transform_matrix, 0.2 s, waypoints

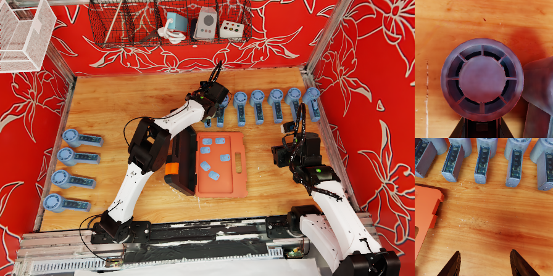R 261 -272 106, 70 13 -71, 18 -98 0, 54. L 484 -4 33, 56 4 -83, 9 -100 1, 30. Camera -103 5 888, 47 -1 -88, -3 -100 0
right matrix: 0.697 0.176 0.695 0.261 0.122 -0.984 0.127 -0.272 0.707 -0.004 -0.707 0.106; gripper: 0.054
left matrix: 0.826 0.093 0.556 0.484 0.086 -0.996 0.040 -0.004 0.558 0.015 -0.830 0.033; gripper: 0.030

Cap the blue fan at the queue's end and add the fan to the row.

right matrix: 0.697 0.177 0.695 0.261 0.123 -0.984 0.127 -0.272 0.707 -0.003 -0.707 0.106; gripper: 0.055
left gripper: 0.045
